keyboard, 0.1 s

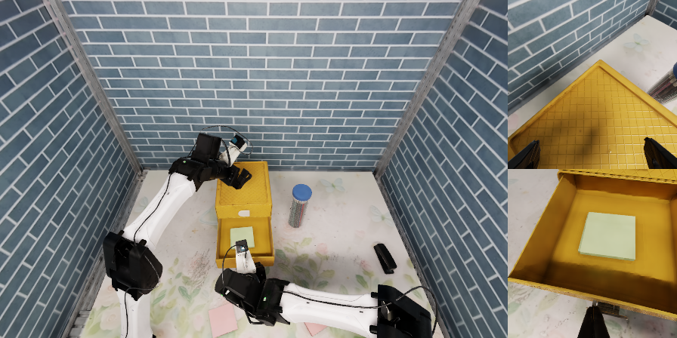R -36 750 296, -22 64 74, 96 3 26, 0. L -54 614 573, 52 63 57, 74 1 -68, 93. Camera 888, 0 73 68, 100 0 0

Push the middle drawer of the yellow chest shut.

R> w11 i2 e1
